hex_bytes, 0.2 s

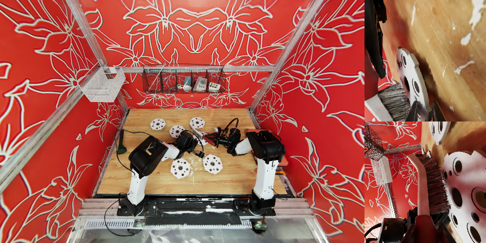R 165 715 455, -94 13 32, 8 98 -17, 30. L 94 761 440, 60 58 55, -42 82 -39, 14. Camera 791, -1 76 64, 100 1 0

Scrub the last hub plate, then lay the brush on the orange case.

7EB7FC7E77F87F47F4FFF800800800800800800E33
